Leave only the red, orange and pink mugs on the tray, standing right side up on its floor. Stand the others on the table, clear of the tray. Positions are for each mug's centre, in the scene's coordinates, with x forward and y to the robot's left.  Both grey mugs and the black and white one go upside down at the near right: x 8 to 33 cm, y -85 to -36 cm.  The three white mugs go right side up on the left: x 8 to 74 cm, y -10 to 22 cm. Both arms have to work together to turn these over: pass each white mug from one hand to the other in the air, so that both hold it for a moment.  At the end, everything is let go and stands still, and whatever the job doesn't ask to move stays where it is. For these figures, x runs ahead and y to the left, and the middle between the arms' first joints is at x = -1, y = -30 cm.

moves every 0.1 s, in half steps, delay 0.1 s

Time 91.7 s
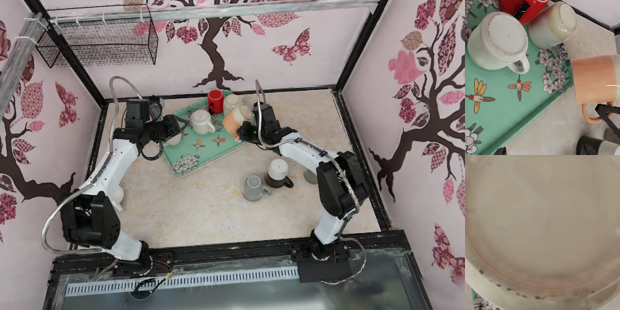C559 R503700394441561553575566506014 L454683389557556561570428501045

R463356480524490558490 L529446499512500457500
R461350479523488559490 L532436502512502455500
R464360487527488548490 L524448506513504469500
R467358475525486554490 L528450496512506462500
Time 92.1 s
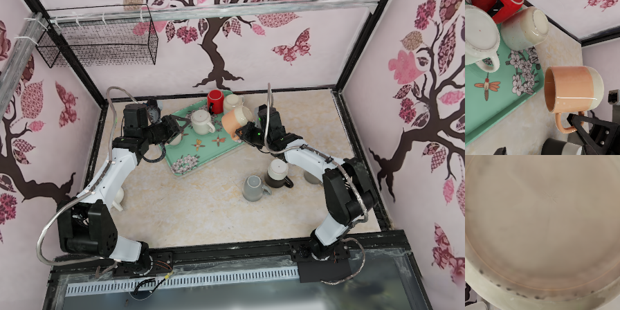C559 R502695391433551553561579500014 L457678388564543563555417501045

R468354467523486559490 L532444492510506454500
R470362472526486552490 L528450495512508462500
R468352467524482556490 L531440493511512459500
R470360479529482545490 L524446499512510470500
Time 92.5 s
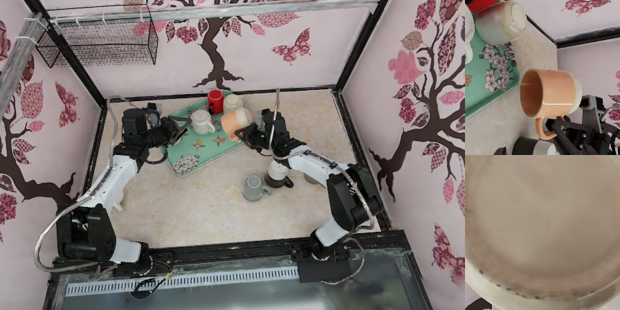C559 R500691388425542552546589494014 L460674386571531563539408501045

R471354466526480552490 L528444490511514463500
R470350457524478558490 L533440483509518458500
R473360461527480550490 L530448486508516466500
R475354457525476554490 L533440483509520463500
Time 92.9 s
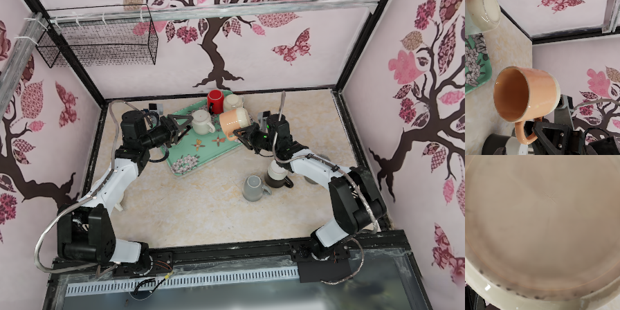C559 R499688385419533549531594489014 L463671385577520561525403501045

R477360467530480543490 L524450489510516472500
R479356457527476548490 L529450484507522468500
R479350448525472554490 L533448479504528465500
R482358451528474547490 L529458484503524471500
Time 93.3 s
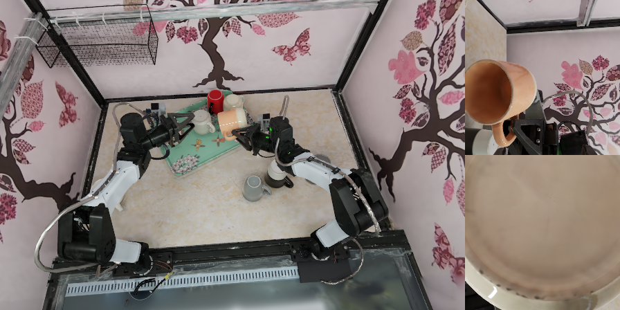C559 R498683382413522545516597484014 L466664382583507555509400499045

R485370459533478535490 L524472489503524477500
R487378469539484527490 L518482493501520483500
R490386472541486522490 L518484493500518485500
R492394473541488517490 L518486493500518485500
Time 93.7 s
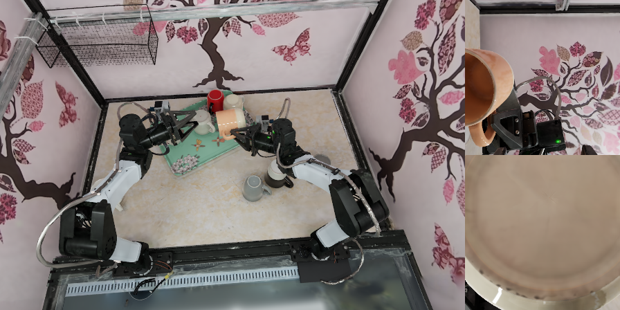C559 R497679380410514542507598481014 L469659380588498547497400500045

R492398473541488515490 L518486493502518486500
R492406477538488514490 L515492495501516487500
R494426484532492511490 L512498498501512492500
R494456493522496505490 L509500499502508494500
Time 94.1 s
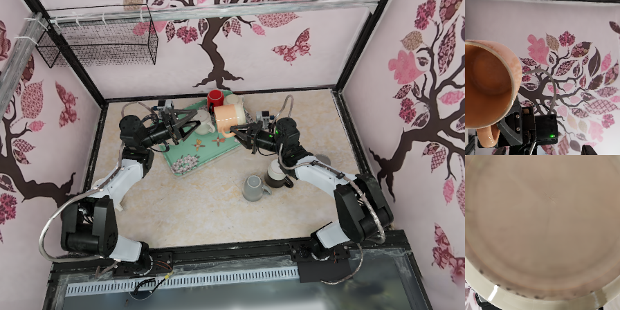C559 R497669377408504539502600494014 L471657379590492542491400501045

R495476502512498503490 L506506500503506499500
R498486506506500500490 L505510504
R498488506 L504512506
R498492506 L504512506
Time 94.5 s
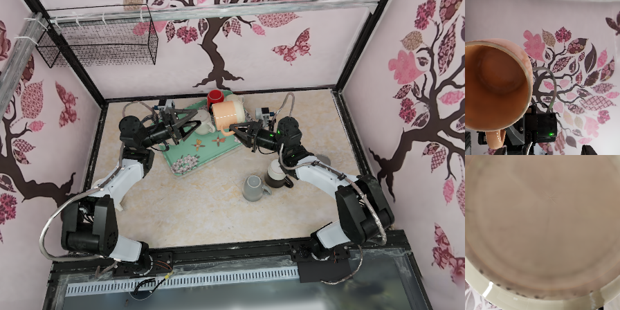C559 R496667377408502538501600498014 L471656378591492541491400501045

R500498504 L504510506
R500504504 L501504503
R500504504
R498504504
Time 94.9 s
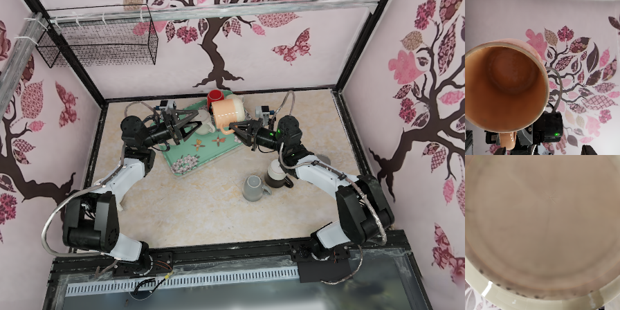C559 R496666377408501538501600500014 L471658379591492540491400501045

R500506504
R501506503
R501508503
R499508502
R499508502
R499508502
R500508500 L512496514
R500508500 L523494527
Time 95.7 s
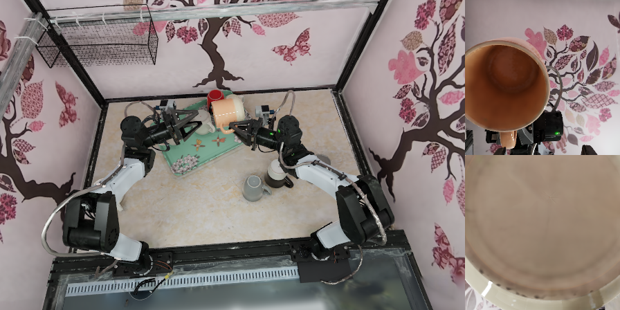C559 R496665377408501538501600500014 L471658379592492540491400501045

R500508500 L542488544501498498500
R500508500 L548484551
R500508500 L537486541501492498500
R500508500 L531488535500492500500
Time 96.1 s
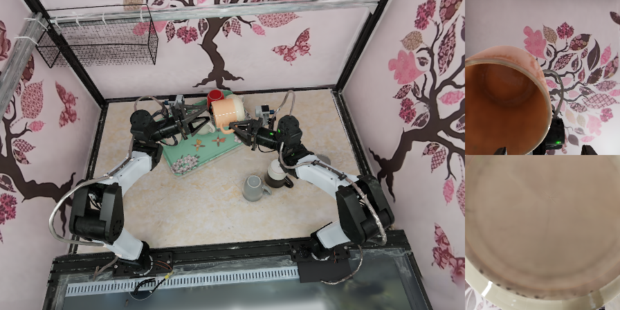C559 R496666377408501538501600500014 L480657385592491537490400500045

R500506500 L524490530498492499500
R500506500 L527490529497492501500
R500504500 L524494525497494501500
L519496521497494501500
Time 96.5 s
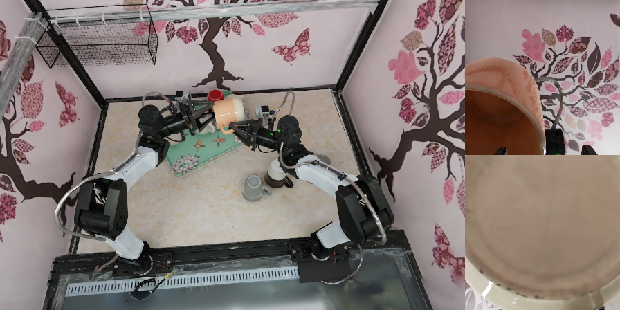C559 R496666378408501538501600499014 L484656387592491538490400500045

L515496521497494501500
L514496519497494501500
L514494519
L513492516
